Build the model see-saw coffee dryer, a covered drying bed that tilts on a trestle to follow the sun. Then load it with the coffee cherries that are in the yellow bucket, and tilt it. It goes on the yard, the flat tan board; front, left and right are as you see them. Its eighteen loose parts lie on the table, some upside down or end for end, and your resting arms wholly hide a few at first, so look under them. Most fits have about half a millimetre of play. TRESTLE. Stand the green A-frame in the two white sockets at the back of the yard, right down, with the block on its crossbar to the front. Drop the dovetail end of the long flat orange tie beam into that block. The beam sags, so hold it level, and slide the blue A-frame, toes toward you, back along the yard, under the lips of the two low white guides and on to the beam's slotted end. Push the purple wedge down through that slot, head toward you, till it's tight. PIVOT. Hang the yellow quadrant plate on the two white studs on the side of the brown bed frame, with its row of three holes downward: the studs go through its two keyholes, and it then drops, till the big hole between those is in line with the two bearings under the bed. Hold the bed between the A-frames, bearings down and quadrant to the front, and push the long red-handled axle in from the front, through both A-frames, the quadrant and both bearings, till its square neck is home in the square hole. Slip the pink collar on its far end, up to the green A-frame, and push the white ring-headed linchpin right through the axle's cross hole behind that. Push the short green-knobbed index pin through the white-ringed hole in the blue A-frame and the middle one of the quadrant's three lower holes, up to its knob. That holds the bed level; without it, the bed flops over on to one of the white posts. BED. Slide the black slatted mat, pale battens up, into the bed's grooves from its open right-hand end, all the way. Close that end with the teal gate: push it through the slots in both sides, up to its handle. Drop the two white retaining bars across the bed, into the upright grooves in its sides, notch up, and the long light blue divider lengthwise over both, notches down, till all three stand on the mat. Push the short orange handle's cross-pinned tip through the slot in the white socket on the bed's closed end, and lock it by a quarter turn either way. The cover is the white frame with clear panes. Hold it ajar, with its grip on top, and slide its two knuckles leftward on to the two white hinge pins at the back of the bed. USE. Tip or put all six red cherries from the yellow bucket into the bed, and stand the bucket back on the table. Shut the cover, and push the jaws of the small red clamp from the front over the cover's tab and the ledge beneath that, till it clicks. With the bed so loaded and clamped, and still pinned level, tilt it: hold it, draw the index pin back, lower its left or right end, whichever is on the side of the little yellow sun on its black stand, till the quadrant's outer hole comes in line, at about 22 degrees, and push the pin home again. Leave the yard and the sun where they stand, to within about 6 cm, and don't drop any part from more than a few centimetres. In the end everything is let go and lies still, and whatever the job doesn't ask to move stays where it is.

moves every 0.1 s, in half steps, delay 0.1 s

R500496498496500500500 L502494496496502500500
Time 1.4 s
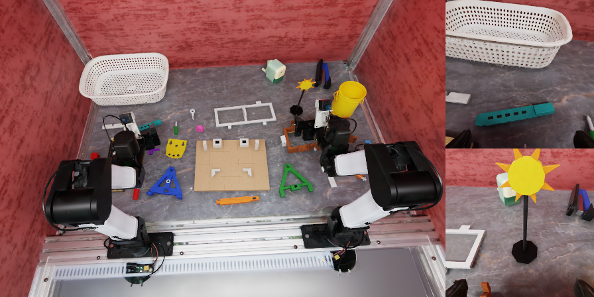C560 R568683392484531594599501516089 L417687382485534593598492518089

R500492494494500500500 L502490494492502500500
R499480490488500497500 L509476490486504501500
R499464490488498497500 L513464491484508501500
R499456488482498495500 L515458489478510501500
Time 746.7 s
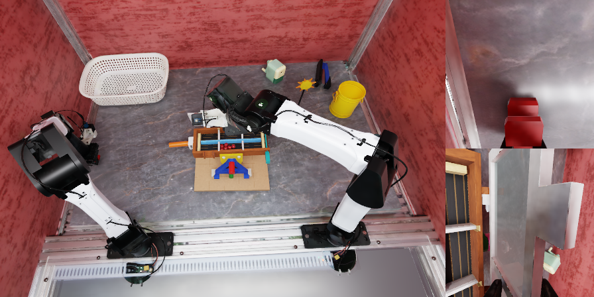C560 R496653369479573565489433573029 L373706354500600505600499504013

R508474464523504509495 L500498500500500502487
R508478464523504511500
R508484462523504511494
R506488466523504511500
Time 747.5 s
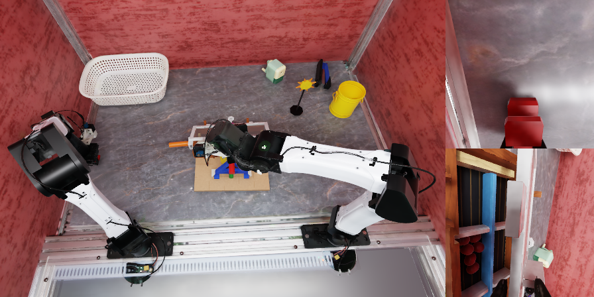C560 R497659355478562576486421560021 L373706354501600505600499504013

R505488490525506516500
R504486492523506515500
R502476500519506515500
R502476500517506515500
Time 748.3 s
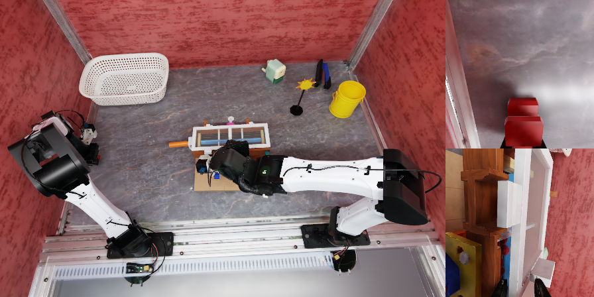C560 R498666351478551583488414550021 L373706354500600505600499504013

R502478502513504511500
R502480502512502509500
R502484500512502509500
R504486500510500507500
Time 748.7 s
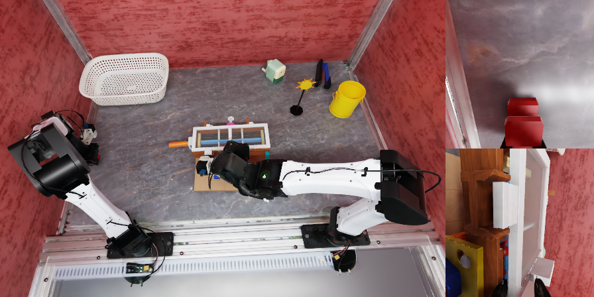C560 R498667350477547585491412546021 L373706354500600505600499504013

R504488500508500506500
R502488500
R504488500
R504488500
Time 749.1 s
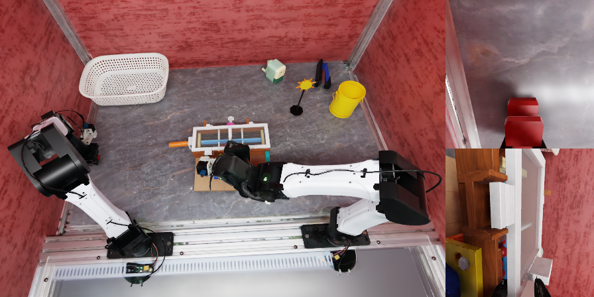C560 R498667351477544587493410543021 L373706353500600505600500504013

R504488500
R504488500
R504488500
R502488500
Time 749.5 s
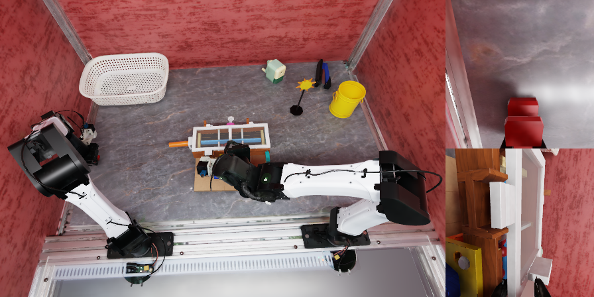C560 R498666351477544587492410543021 L373706353500600505600500504013

R500490500
R500494500
hold
hold
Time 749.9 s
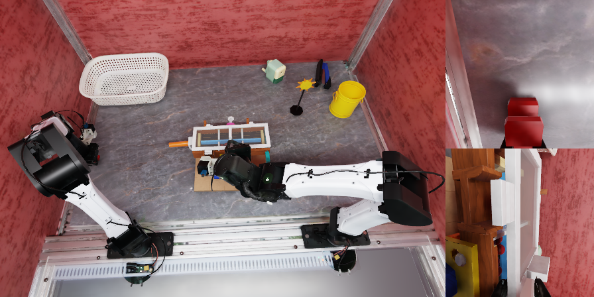C560 R499665350476543587493410543021 L373706353500600505600500504013

R500494492 L500490500
R503492484 L500480500
R505488478 L500470502
R509488479 L500464502
R511488481 L502460504
R511488483 L502458504498502500490
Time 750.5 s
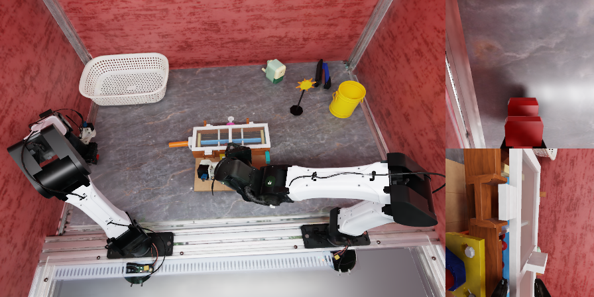C560 R499664347474543587492410542021 L373704353499600505600500504013

R511486481 L512462503498502498490
R511484477 L522466503496504496490
R512476493494510508500 L542466500494506494490
R513466511487514513500 L554464501492508492490
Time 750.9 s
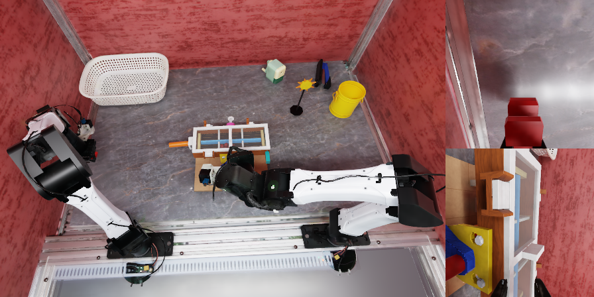C560 R500663343475543586491410543021 L375699353500600504600500503013

R516464533481518519500 L572458500491510489490
R519472545475518521500 L586454497487512489490
R521482547471518520500 L607446488483512489490
R517490543469514520500 L621442481479512489490
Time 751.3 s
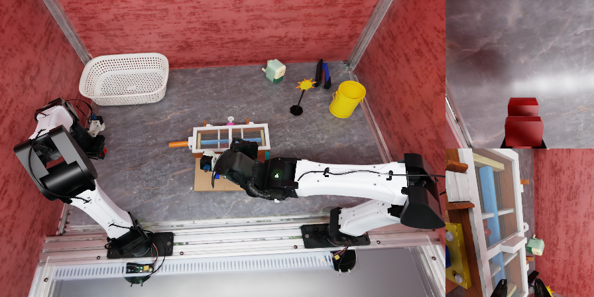C560 R503657349478547586503413549021 L386694354503600499600497496013

R516492539469512520500 L628438468477512491490
R518494537467512520500 L631436460474510494490
R520494537467512520500 L623438449474508500490
R520494535467512522500 L618440443474504504490
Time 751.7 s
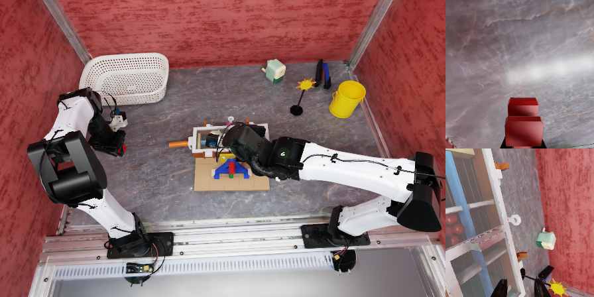C560 R507654357481555581516420558021 L406686351506599490599493486013

R522498533467514520500 L606442438477502511490
R524502529467514520500 L598446436479498513490
R528502530467514522500 L584450437485496517490
R532506532465516522500 L574456438487494519490
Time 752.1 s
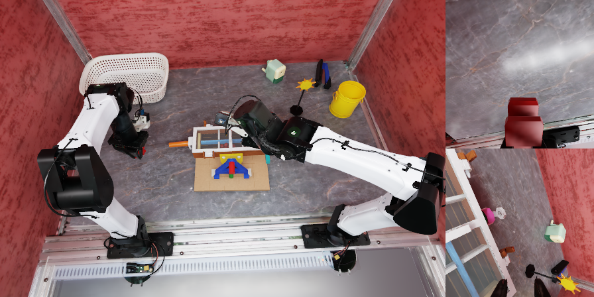C560 R512650364481562576530430565021 L425678344501599483598496479013

R540504532461518524500 L562462442491492519490
R542500531458520526500 L553468447493490520490
R550502529454522529500 L547472451499488518490
R559508524452522531500 L545476453501488518490
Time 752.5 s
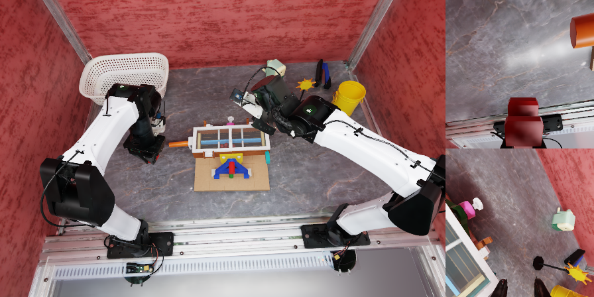C560 R521647371482570569546444568021 L438672337493598483597503478013

R569508516448526535500 L545480457505488516490
R574506508444528539500 L545484457505486516490
R576502497441532543500 L540490460507486514490
R577502489441532547500 L536494464507484512490
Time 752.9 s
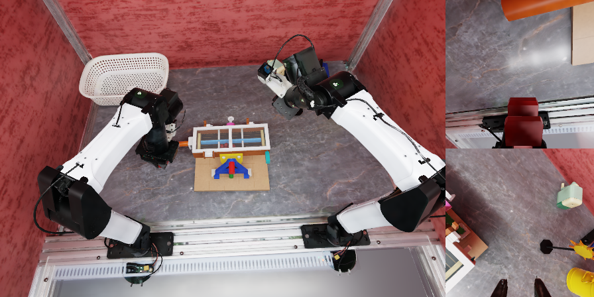C560 R536643377481578559566465566021 L448669332489599489597509479013

R576504472439534548500 L532498470510484509490
R574502464441536553500 L531500476510482507490
R569500456441538555500 L535502482512484505490
R565498452442540559500 L541504486514484501490
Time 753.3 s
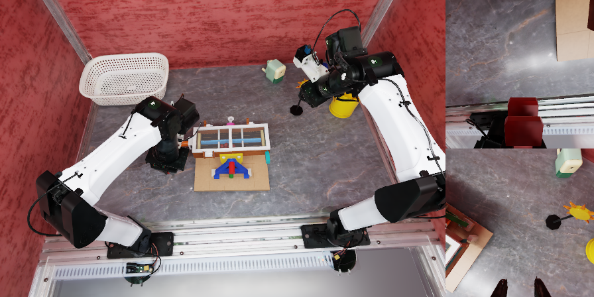C560 R553640377475585547584495553021 L455668327487599494598511484013

R557504451446540561500 L549506489514484497490
R551512451452540561500 L553508489514482493490
R530534462461532554500 L565510490515480489490
R516554473471524548500 L577514491515478483490
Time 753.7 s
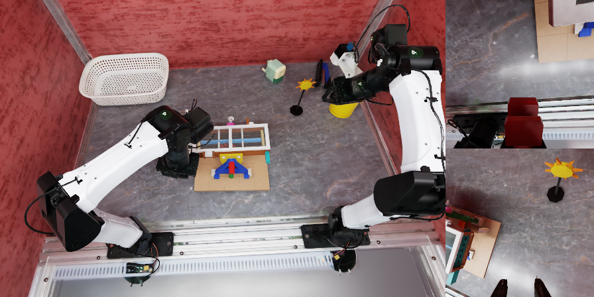C560 R568639373465585539593524529021 L463669324491600500599509489013

R497560482480512535500 L586518495511478479490
R488544493492506526500 L592520499508478474490
R486516503501502518500 L579518521503480476490
R488500505503502514500 L566518538501484480490
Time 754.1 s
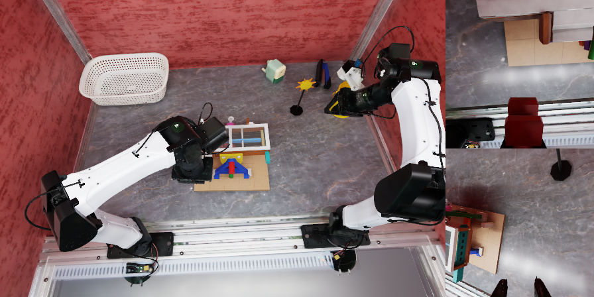C560 R570649370458585533591538519021 L475670322501600507600499496013

R490494503501502512500 L543518549499488488490
R490496501499502512500 L529510554498494494490
R490500497497500512500 L520502541
R490500495495500512500 L516498527
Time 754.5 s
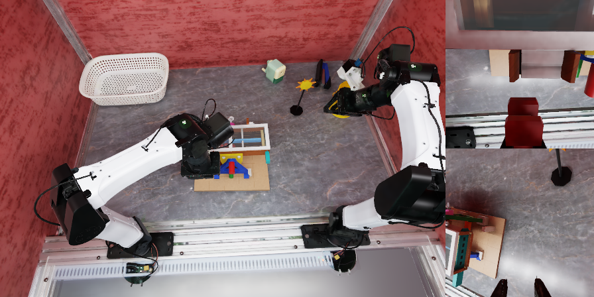C560 R570649371457583535590538519021 L480672328506600506600494503013

R492502496495500510500 L511502513
R494502496496500508500 L510502509
R494504496496500506500 L508502508
R498506496 L508502508
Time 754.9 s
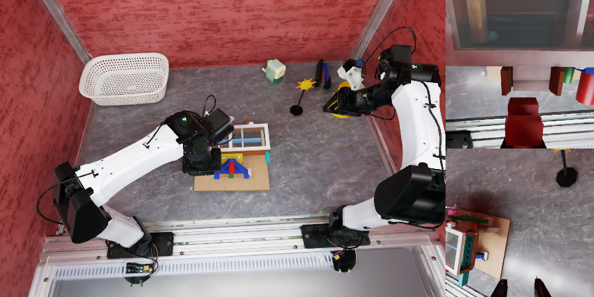C560 R569648371454581535589542519021 L481672329508599507600492503013

R498506496 L506504506
R500504498 L504502504
R502504500 L502502500
L500500500
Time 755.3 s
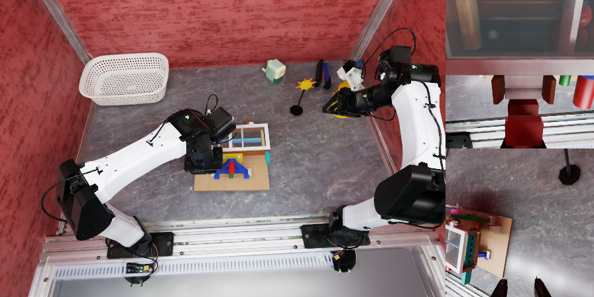C560 R569648370453581534588544519021 L482672330507600506600492502013

L500500500
hold
hold
hold
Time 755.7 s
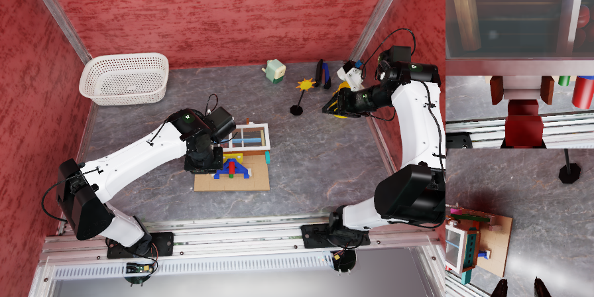C560 R569649370453581534588544518021 L482672330508600506600492502013

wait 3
L500500504
L500500508498498500490
L497500510
L497500510496498502490
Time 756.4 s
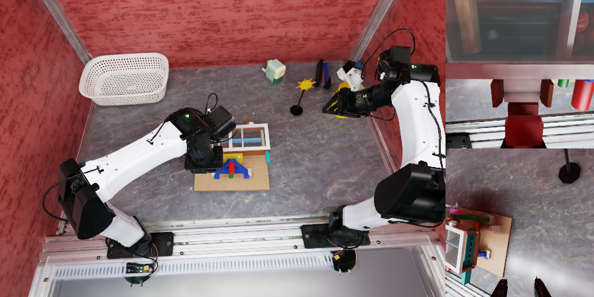C560 R569649370453581534588544518021 L482672331508599506600492503013

L498500504
hold
L496502496
L496502496
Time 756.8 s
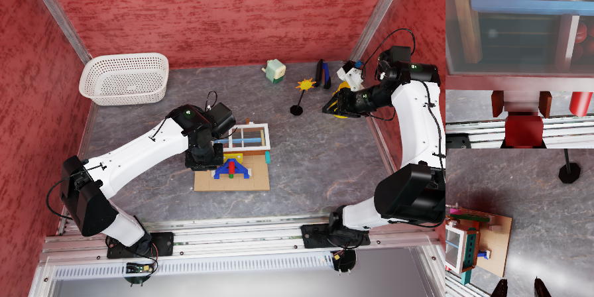C560 R569649370453581534588544518021 L482672333508600506600492504013

L496502496
hold
hold
hold
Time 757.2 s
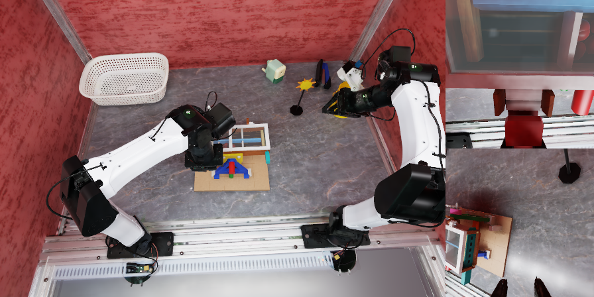C560 R569649370453581534588544518021 L482672332507600505600493503013

hold
L500500502
L500500506
L502500508
L501500510
L503500510
L503498512504500498490
L503498514
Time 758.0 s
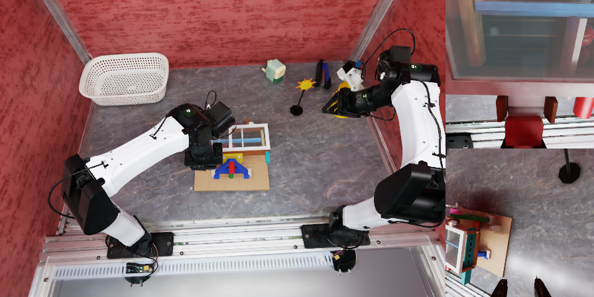C560 R569649370453581534588544518021 L482673333506600504600493504013

L503498518506500498490
L503500520506500498490
L505498524506500498490
L504498526506500498490
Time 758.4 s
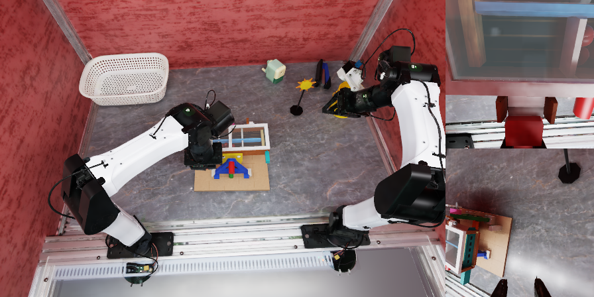C560 R569649370453581534588544518021 L481673333507600504600493503013

L502500528506498500490
L502500528506498500490
L500500530506498500490
L500500528508498500490
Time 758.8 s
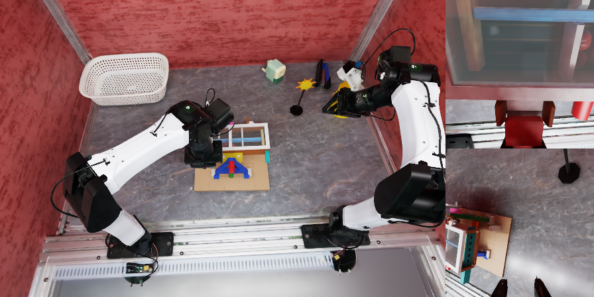C560 R569649370453581534588544518021 L482672335507600503600493503013

L502502528508498500490
L500500500500500500490
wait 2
L502500504
L502500504
L502500506508500500490
L504500508514500501490
L503500510514498501490
L501500516516498501490
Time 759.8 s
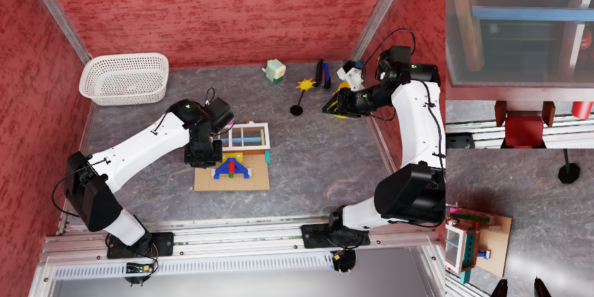C560 R569649370453581534588544518021 L482672334507600502600493502013

L501498520514496499490
L503498524516496499490
L502498528516496497490
L504498532518498497490
L506496534518498497490
L506496536518498497490
L506496538518498497490
L506496538518498497490
L506496538516498497490
L506496538516498497490
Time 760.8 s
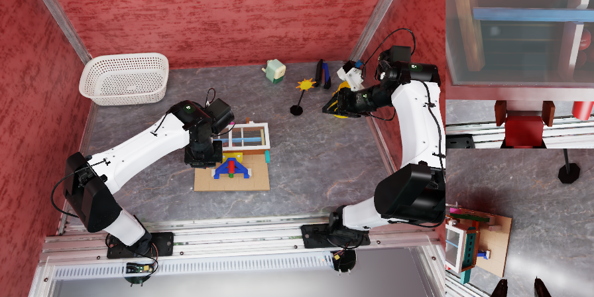C560 R569649370453581534588544518021 L482672335507600503600493502013

L504496538514498497490
L504498536514496499490
L506498534514496499490
L505498520508498500490
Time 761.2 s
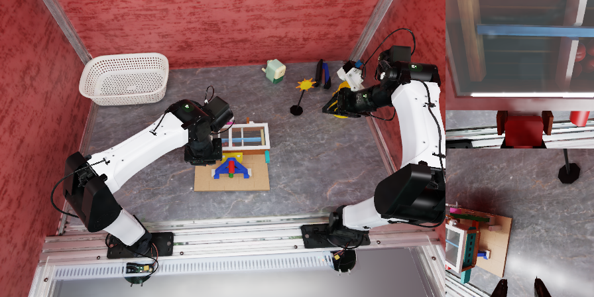C560 R569649370453581534588544518021 L482672337508600506600492502013

L505498516508500500490
L505498516508500500490
L505498516508498500490
L505498516508498500490
L505498516508498500490
L505498516508500500490
R498482498500500496500 L504498506504500500517
R496462498498498492500 L502498496502500500517
R488458491498496474500 L502498496502500498515
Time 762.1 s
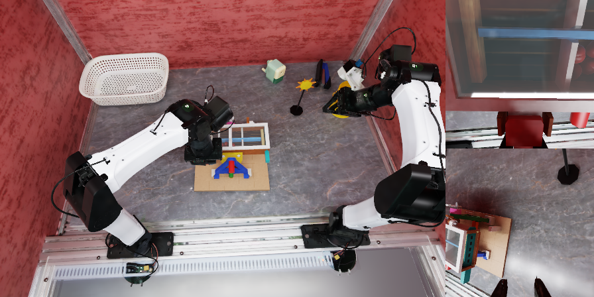C560 R569647371454581535589542519021 L481672338507599507600493502022

R481470483492494457500 L504498492
R469500474487496447500 L499490482492500498500
R473522476487502441500 L499482484492500498500
R477536481491510441500 L497472484492500498500
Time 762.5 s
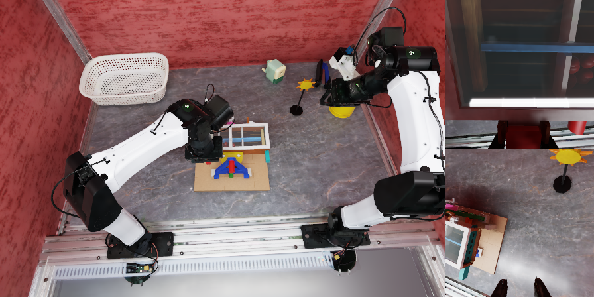C560 R564640370467588534593524527021 L482672340507599511600492502029

R479536487497516444500 L495466482492500500500
R475534490505520448500 L493466476490500499500
R470534494509522452500 L490470467486502503500
R460532494516524459500 L488464461484502503500
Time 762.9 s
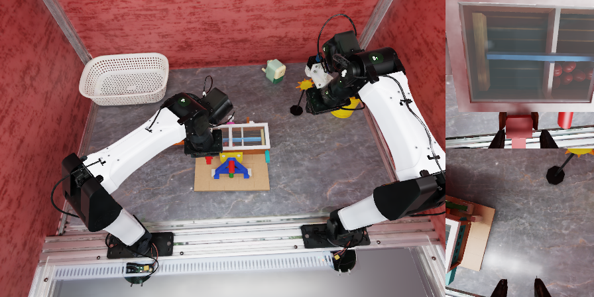C560 R555644367490594533596500529021 L482666343510598515599490503029

R454528495522526465500 L483460455482502503500
R446532491526528471500 L463448456482498497500
R441530488529528476500 L446440459485494491500
R445528487531528482500 L426442468491484477500
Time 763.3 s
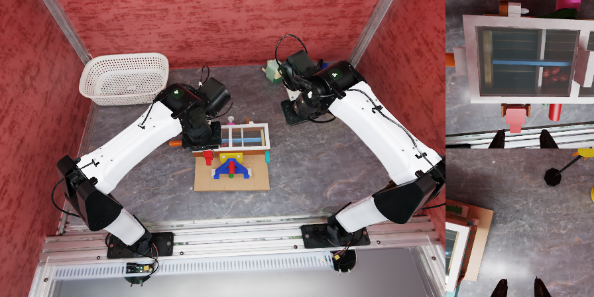C560 R543649364506591541595482526021 L481659345511598518599488505029

R449526485531526488500 L419442473500478462500
R461522486529526492500 L425460478503474452500
R467518486528524496500 L443486487503472448500
R469518484526522498500 L466510496499474446500
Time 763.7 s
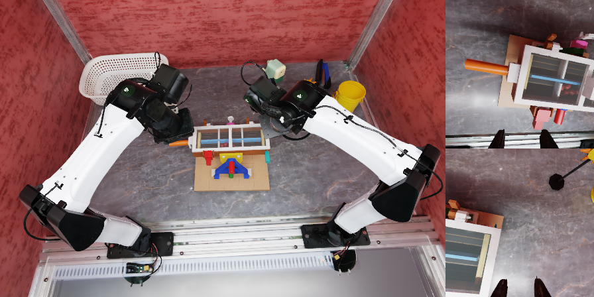C560 R532652360514585551595474518021 L465650348520593530593473523029

R469520480524518497500 L480520503497476444500
R467520476524516499500 L488522505498476440500
R467522474524516499500 L492520504500476436500
R471522474524514501500 L498522500498476432500
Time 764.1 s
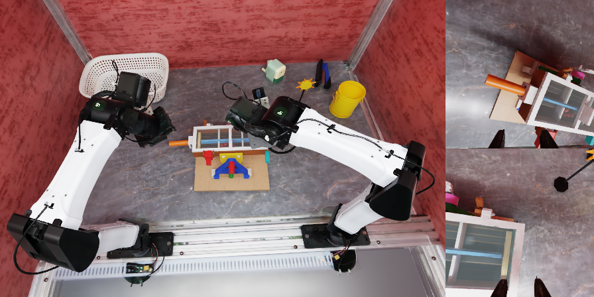C560 R524655355515580557596474512021 L454654353531587539579454540029

R473522476524514501500 L500522498498476430500
R477522477524514501500 L506524494494478426500
R477520475524512503500 L509524490493478421500
R478522473524512503500 L517524485491480417500
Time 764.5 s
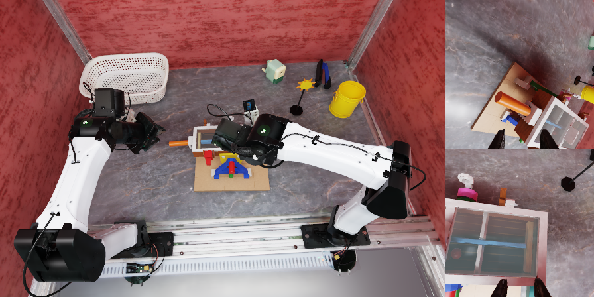C560 R517658350514576563597475508021 L446661356542577548554437555029

R480522473524510505500 L521522483491482413500
R478524471524510505500 L531516480491488417500
R476526467524510507500 L537510480491492419500
R474528462525510510500 L549502483494498430500
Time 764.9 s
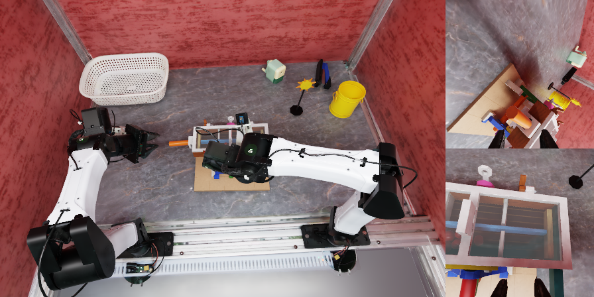C560 R512661345512573568597478506021 L442668357553566553525428565029

R472532458527508512500 L553502485492502435500
R475538454529508514500 L555500487493506447500
R473542450529508518500 L553498489495508456500
R475548452529508520500 L553498489494510466500
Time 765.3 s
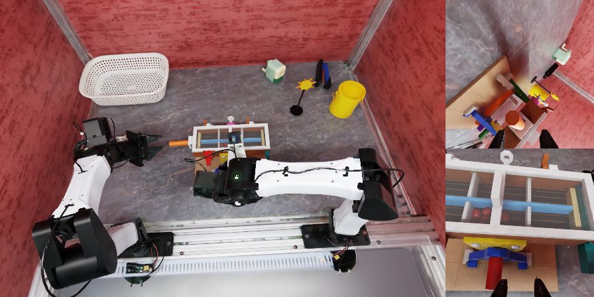C560 R504667335507567574599485504021 L444672358563553556502427568029

R477552457529508522500 L553498487494512470500
R482558471527508522500 L549496483496514474500
R485560483525506520500 L541496476493514478500
R494552506521506515500 L538496472493514480500
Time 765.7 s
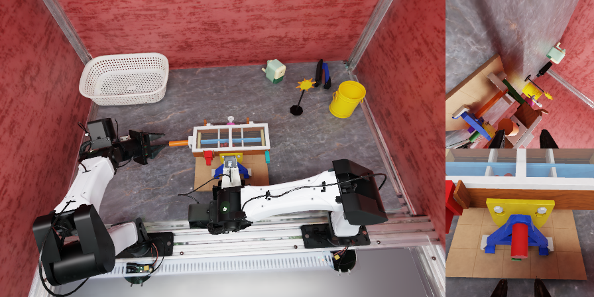C560 R499677327502562579600494503021 L446673360565550557497426567029

R499544520519504511500 L538496470493514480500
R504532530518504507500 L538496470493514480500
R508524535516502503500 L538498468493516480500
R510514531514502499500 L534496470493514482500
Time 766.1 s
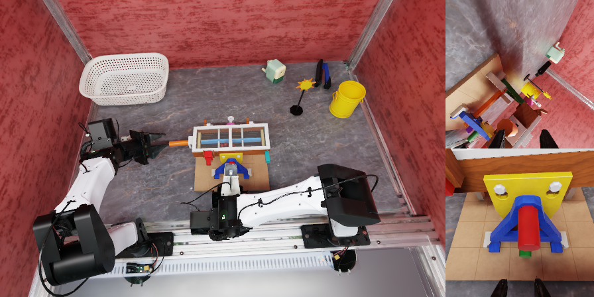C560 R497684327499559581600501501021 L447673360566549557495427568030

R511506521512500495500 L525492477497512486500
R511500511512500495500 L519492483497508490500
R515500509512500493500 L513494489498506494500
R517500509511500491500 L506496492
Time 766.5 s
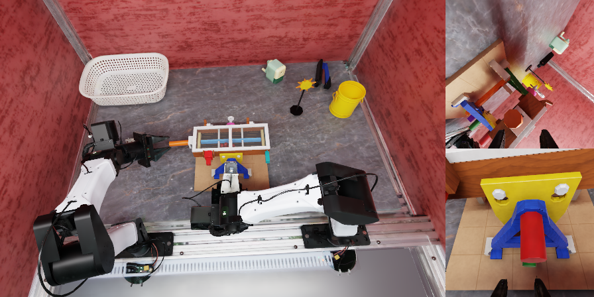C560 R496686330497558581600504501021 L450672357572546553495428570030

R520500507511500491500 L502498496
R518500507509500490500
R514500505506500492500
R508500502504500494500
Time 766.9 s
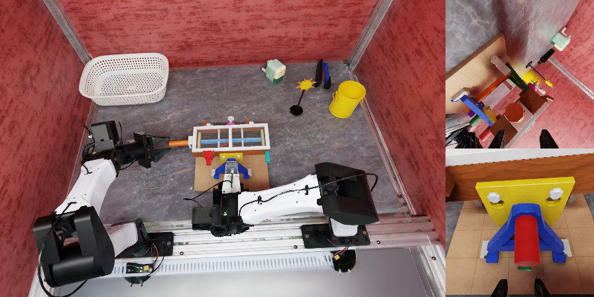C560 R498686331499555583600501501021 L451672356573545551494429570030

R506500500
hold
hold
hold
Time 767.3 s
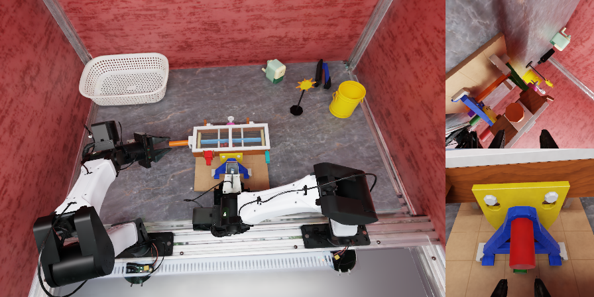C560 R499685331500554584600499501021 L451672356573545551494429570030

hold
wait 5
R498510508504500502500 L510512505492500494500
R497518516508502504500 L517520509487500489500
R495518518508502504500 L519524509485500487500
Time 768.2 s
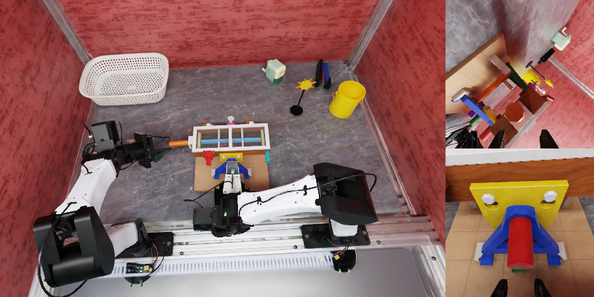C560 R499686331500554584600499501021 L451672356574545551494429570030

R493514524508502504500 L519522511489500489500
R490508525506500504500 L517516513494498494500
R491506523504500504500 L517510515
R491506521 L515512517
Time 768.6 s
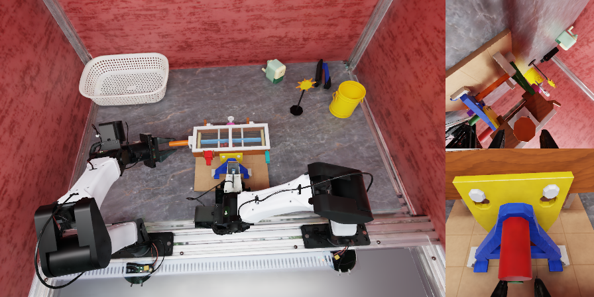C560 R500689334501552586600499500021 L455675357576544548493433574030

R491506521 L511512519
R493506518 L507512514
R491504514 L505510514
R491504512 L505510512
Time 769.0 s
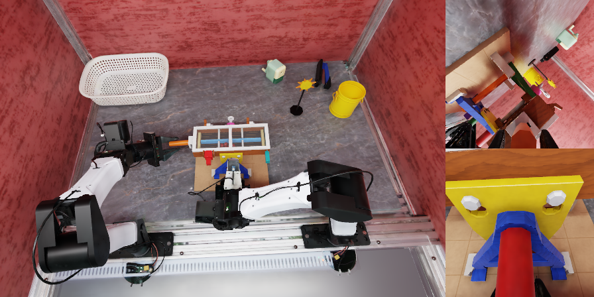C560 R499690336501552586600500499021 L457676358576544548492433574030

R493504510 L503510510
R494502508 L502510508
R494500504 L498508506
R494500502 L498508504
